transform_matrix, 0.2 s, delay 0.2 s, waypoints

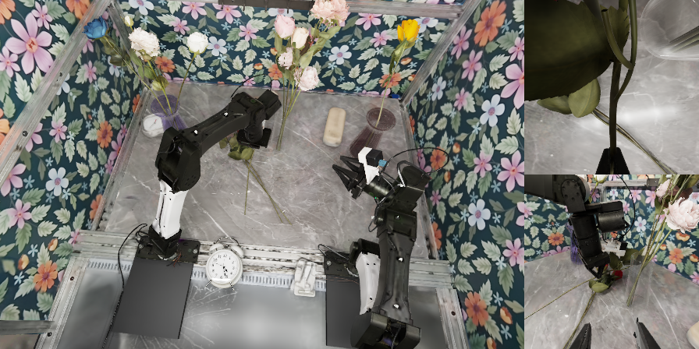R 218 -200 278, 61 78 -11, 79 -62 0, 34. L 360 53 123, 16 -2 -99, -17 -98 -1, 4. Camera -183 -6 946, 46 3 -89, 8 -100 1
right matrix: 0.067 0.788 0.612 0.218 0.082 -0.615 0.784 -0.200 0.994 -0.003 -0.106 0.278; gripper: 0.034
left matrix: 0.971 -0.173 0.162 0.360 -0.172 -0.985 -0.019 0.053 0.163 -0.009 -0.987 0.123; gripper: 0.004

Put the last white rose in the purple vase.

right matrix: 0.065 0.785 0.615 0.218 0.087 -0.619 0.781 -0.201 0.994 0.003 -0.109 0.278
left matrix: 0.953 -0.154 0.262 0.359 -0.150 -0.988 -0.037 0.056 0.265 -0.004 -0.964 0.172; gripper: 0.000
